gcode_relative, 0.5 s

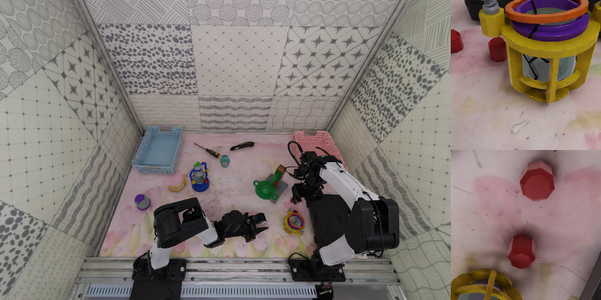R 244 -277 104, -12 4 -99, 10 -99 -5, 57. L 155 -111 58, 22 -92 -33, -97 -22 -4, 25. Camera -112 59 886, 63 0 -77, 1 -100 1

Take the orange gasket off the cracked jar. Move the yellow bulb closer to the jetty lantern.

T1 G91 G1 X-39.5 Y14.5 Z25.2 A1.4 B1.9 C-17.5 S59.5
T2 G91 G1 X11.2 Y53.0 Z2.8 A14.0 B1.0 C-3.4 S34.7
